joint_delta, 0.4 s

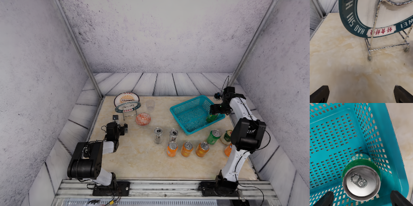R joints -12 116 103 -59 -6 -16, 458 -387 138, 33 3 -94, 8 -100 0, 75. L joints 1 88 24 35 -5 0, 384 325 81, 87 9 -48, 8 -100 -6, 88. Camera -125 53 898, 66 1 -75, 0 -100 -1

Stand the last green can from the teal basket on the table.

R505513467567502505499
